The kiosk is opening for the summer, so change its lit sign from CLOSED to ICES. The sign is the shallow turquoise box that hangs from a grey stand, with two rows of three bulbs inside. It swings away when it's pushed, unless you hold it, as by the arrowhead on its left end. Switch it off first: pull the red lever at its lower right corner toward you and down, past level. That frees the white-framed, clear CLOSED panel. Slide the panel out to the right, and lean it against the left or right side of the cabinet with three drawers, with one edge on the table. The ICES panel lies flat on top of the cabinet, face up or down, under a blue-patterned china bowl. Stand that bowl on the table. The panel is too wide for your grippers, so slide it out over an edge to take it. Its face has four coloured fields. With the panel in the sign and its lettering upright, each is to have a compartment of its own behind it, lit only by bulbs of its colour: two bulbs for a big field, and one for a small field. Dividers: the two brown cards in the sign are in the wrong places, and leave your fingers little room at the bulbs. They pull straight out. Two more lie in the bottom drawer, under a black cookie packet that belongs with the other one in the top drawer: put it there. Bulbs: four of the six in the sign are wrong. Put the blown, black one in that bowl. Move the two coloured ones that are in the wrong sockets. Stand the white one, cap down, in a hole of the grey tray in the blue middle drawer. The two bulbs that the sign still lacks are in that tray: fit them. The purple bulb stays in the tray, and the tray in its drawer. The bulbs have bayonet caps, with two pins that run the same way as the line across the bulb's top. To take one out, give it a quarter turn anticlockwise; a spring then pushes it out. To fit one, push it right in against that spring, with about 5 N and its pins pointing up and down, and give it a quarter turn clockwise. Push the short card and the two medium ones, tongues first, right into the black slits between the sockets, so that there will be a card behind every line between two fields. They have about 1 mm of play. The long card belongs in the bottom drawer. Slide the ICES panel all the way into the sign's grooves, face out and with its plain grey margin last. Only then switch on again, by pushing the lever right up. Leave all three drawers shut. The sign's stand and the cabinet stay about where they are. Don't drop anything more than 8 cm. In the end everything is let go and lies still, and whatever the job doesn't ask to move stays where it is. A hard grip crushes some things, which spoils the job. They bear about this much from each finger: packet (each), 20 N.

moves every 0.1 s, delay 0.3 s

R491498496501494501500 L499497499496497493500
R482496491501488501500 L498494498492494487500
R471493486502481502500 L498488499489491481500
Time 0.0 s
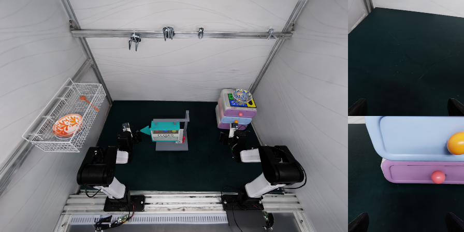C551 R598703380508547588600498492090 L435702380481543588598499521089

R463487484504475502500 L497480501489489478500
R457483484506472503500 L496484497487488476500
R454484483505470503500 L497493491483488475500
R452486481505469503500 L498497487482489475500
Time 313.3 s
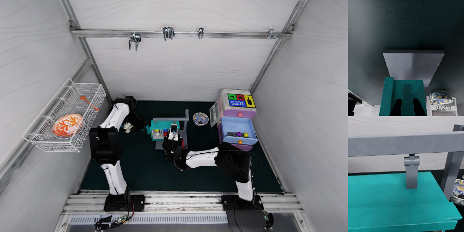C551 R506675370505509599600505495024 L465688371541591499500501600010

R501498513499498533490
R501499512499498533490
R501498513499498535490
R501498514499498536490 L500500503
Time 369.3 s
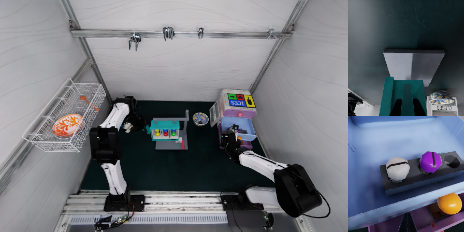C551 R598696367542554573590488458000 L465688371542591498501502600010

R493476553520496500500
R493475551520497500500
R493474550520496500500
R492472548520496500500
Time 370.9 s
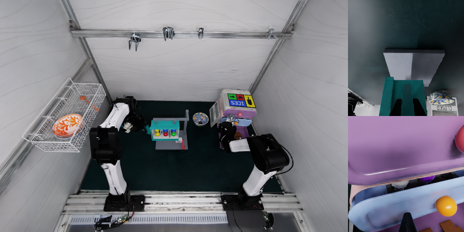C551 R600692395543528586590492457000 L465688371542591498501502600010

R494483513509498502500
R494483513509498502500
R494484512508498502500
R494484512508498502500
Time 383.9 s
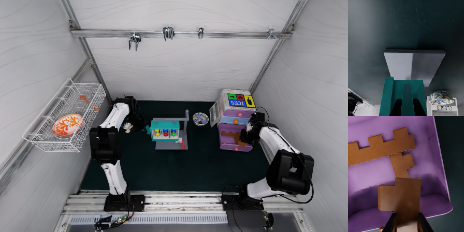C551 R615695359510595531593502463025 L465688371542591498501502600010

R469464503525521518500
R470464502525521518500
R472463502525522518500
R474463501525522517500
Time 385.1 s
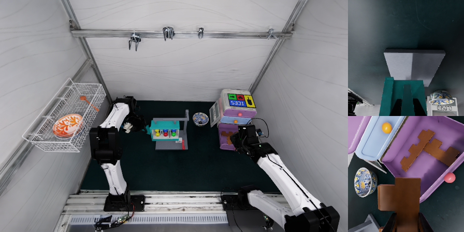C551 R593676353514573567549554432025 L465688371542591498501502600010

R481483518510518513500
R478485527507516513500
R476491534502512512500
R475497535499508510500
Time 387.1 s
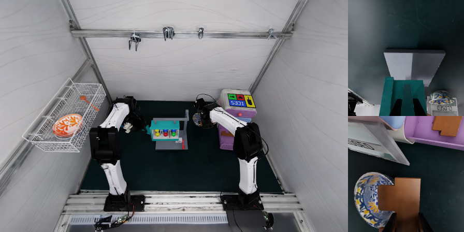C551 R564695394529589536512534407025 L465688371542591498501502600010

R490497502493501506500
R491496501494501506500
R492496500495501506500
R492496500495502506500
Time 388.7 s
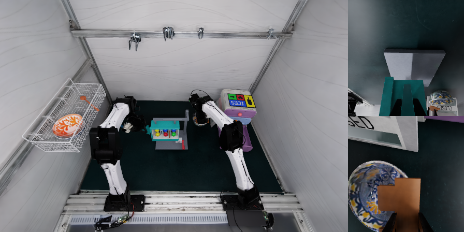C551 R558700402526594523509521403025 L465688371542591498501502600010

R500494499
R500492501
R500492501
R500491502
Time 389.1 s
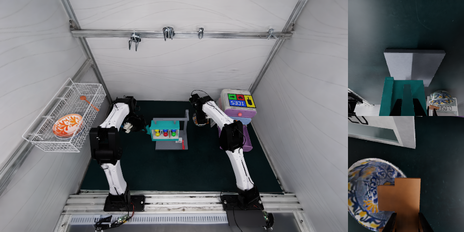C551 R558701401524595521508520402025 L465688371542591498501502600010

R500494501
R500497501
hold
R501502500
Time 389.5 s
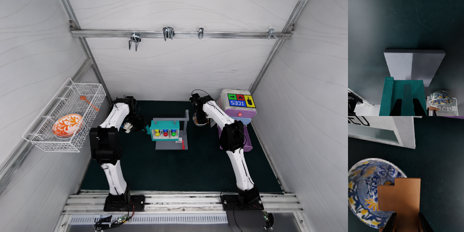C551 R558699401523595522508521403025 L465688371542591498501502600010

R500502500
R500502500
R500502500
R500502500
R500502500
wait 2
R502507500
R503511500
R504513501
R503508503
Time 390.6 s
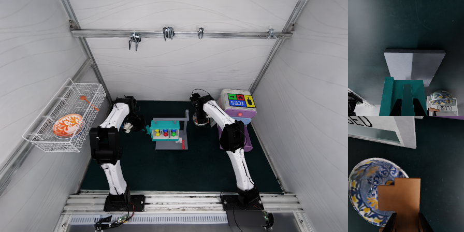C551 R558699401523595523508521403025 L465688371542591498501502600010

R502504505
R503503505
R502502504
R502501504
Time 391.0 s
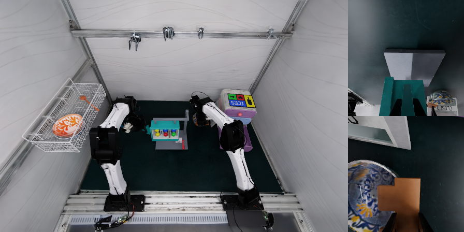C551 R559704400524595520508519402025 L465688371542591498501502600010

R501498504
R501494504
R501494504
R502494503
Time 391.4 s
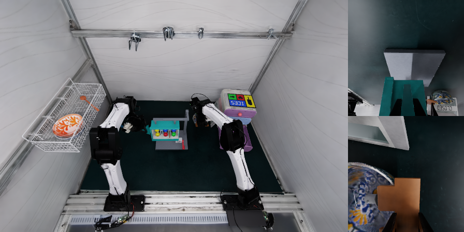C551 R559707400524595520508518402025 L465688371542591498501502600010

R502494503
R501494503
R501494503
R501495502
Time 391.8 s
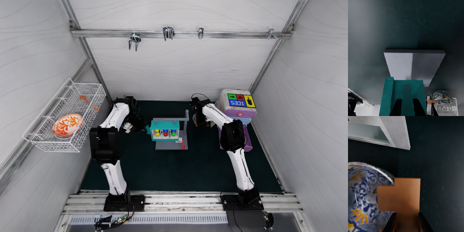C551 R559707400524595521508519402025 L465688371542591498501502600010

R501496500
R500498500
hold
hold
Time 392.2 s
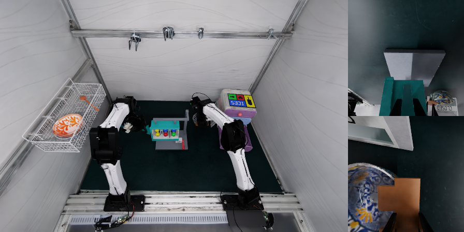C551 R559706401523595522508521403025 L465688371542591498501502600010

hold
R500503499499500500490
R500504499
R500504499499500500516
R500504499499500500516
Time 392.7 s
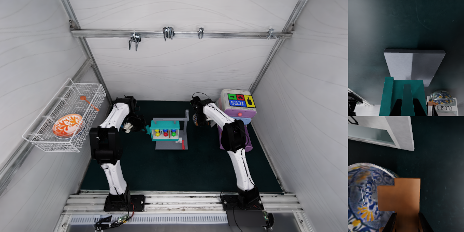C551 R559705401523595523508521403025 L465688371542591498501502600010

R500504499499500500512
R500504499
R500504499
R500504499
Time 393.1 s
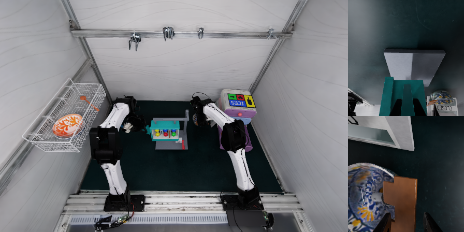C551 R559705401523595523508521403039 L465688371542591498501502600010

R500497499
R500490500
R499483498
R498478498501500501500
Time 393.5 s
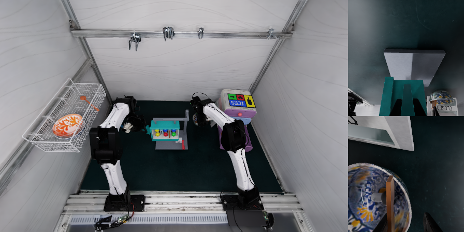C551 R559705401523595523508521403039 L465688371542591498501502600010

R497475487501499504500
R494470478502499507500
R491464473506498511500
R487463477510498514500
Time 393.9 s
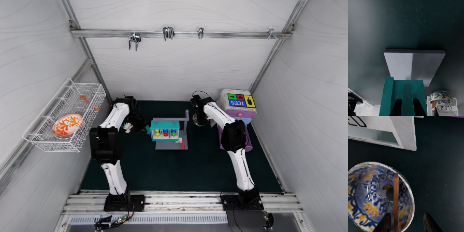C551 R559702401523595523508522403039 L465688371542591498501502600010

R483476485515497514500
R479489493518497513500
R478500499520496511500
R477502506522496511500
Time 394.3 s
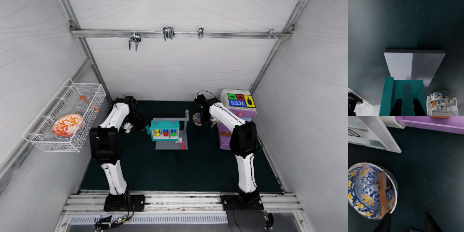C551 R561693391518595526507525404039 L465688371542591498501502600010

R478500512525497511500
R480496515528497510500
R480495517531497510500
R481494518532497509500
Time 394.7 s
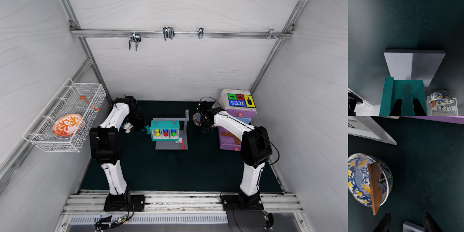C551 R559695385510591539509538408039 L465688371542591498501502600010

R481492520532497509500
R481489521531497508500
R481485521529497508500
R482483519527497508500
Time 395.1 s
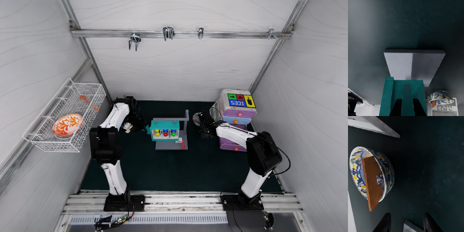C551 R558700384505582558509557418039 L465688371542591498501502600010

R483482518526497508500
R484483515526497508500
R485483514522497507500
R485483513517497505500
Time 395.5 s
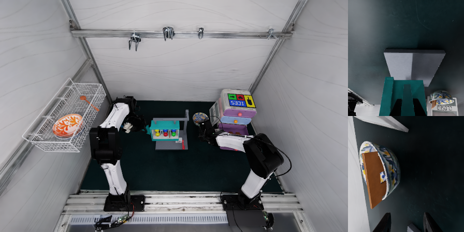C551 R556703386501569573508572431039 L465688371542591498501502600010

R487483513512498504500
R488489509508498503500
R490495505505498502500
R490497504503498502500
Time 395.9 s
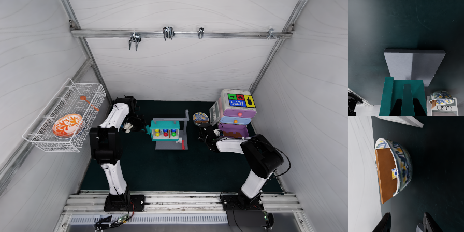C551 R555701387497556583506583444039 L465688371542591498501502600010

R492500503
R495502502
R497502501
R498500501
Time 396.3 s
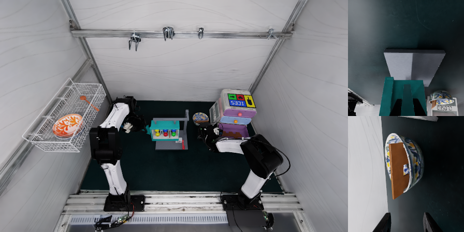C551 R553699389495552585505586448039 L465688371542591498501502600010

R498499501
hold
hold
hold
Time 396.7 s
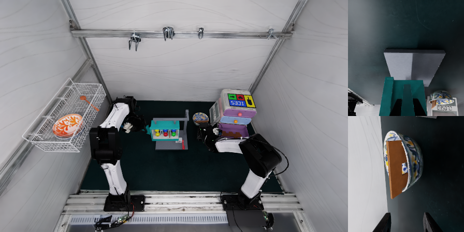C551 R553699389495552585505586448039 L465688371542591498501502600010

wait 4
R499496506494499500500
R498494510487499499500
R499492514481499499500
R504498511476499498500
R509512505471499496494
R510521499468499495494
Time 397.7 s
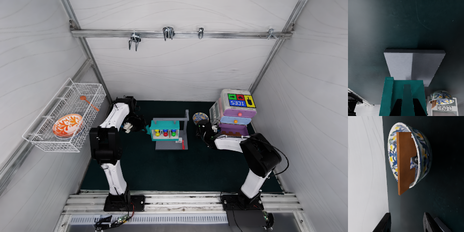C551 R549695393492554584505584446039 L465688371542591498501502600010

R510525491474499496500
R510524489475499496500
R510522489477500497500
R508516497479500498500
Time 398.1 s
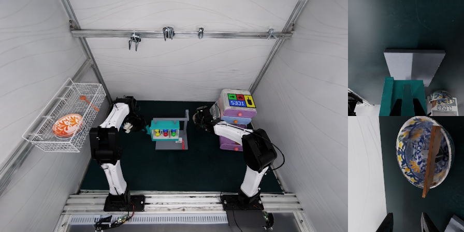C551 R548691401491570571507572431034 L465688371542591498501502600010

R509513495484501498500
R510513493484501498500
R509514493484501498500
R508512497483501498500
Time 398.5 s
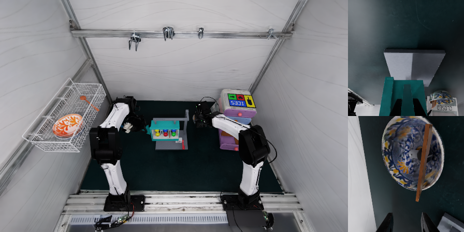C551 R548693402490579560509561421034 L465688371542591498501502600010

R509512497483501498500
R510512493486501498500
R511512489489501498500
R511511487492501498500
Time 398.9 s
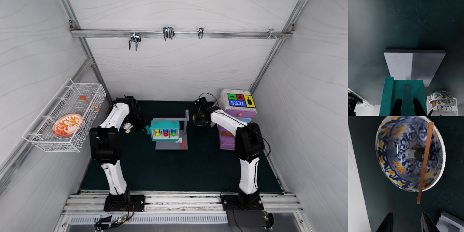C551 R547694404490585552510553416034 L465688371542591498501502600010

R510508490494501498500
R510507493495502498500
R510507493495502498500
R508506495496502498500
